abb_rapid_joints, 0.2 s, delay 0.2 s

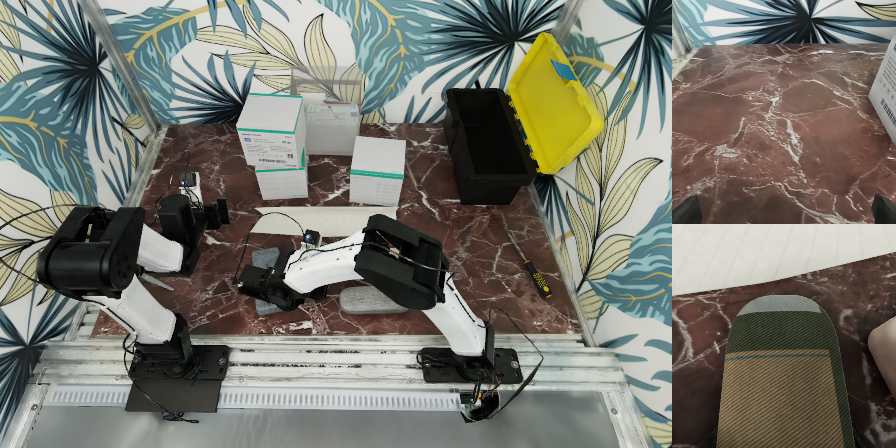R joints 75 124 79 -46 44 89, 212 35 19, 66 -18 -73, -25 -97 2, 63. L joints 0 91 18 53 -3 0, 381 312 84, 93 5 -35, 5 -100 -2, 95. Camera -200 -34 832, 56 2 -83, 1 -100 -1
T_ROB_R: MoveAbsJ [74.5,123.9,79.3,-45.9,44.0,88.7], vmax, fine, tool0;
T_ROB_R: g_MoveTo 62.7;
T_ROB_L: MoveAbsJ [0.3,91.4,17.8,53.3,-2.8,-0.2], vmax, fine, tool0;
T_ROB_L: g_MoveTo 95.2;

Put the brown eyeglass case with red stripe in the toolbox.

T_ROB_R: MoveAbsJ [74.5,124.0,79.3,-45.8,43.9,88.5], vmax, fine, tool0;
T_ROB_R: g_MoveTo 48.2;
